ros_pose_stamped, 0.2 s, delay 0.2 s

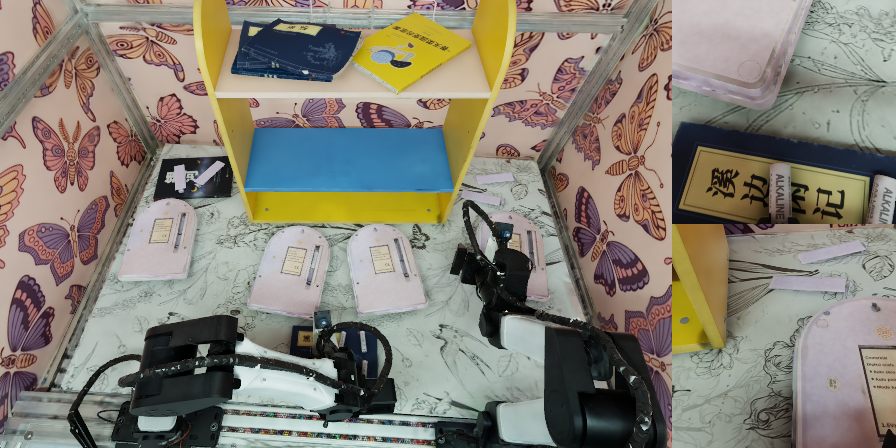R 373 -320 86, 90 -8 -43, -10 -99 -3, 94. L 157 21 26, 70 18 -69, 21 -98 -5, 9. Camera -98 -27 848, 57 4 -82, 6 -100 -1
right_pose: {position: {x: 0.3734, y: -0.3197, z: 0.0858}, orientation: {x: 0.844, y: -0.052, z: 0.533, w: 0.013}}
right_gripper: {position: 0.0936}
left_pose: {position: {x: 0.1569, y: 0.0212, z: 0.0261}, orientation: {x: -0.915, y: -0.085, z: -0.390, w: 0.065}}
left_gripper: {position: 0.0093}

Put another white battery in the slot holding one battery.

right_pose: {position: {x: 0.3735, y: -0.3197, z: 0.0861}, orientation: {x: 0.844, y: -0.052, z: 0.533, w: 0.014}}
left_pose: {position: {x: 0.2198, y: 0.0226, z: 0.0967}, orientation: {x: -0.945, y: 0.038, z: -0.320, w: 0.050}}
left_gripper: {position: 0.0000}
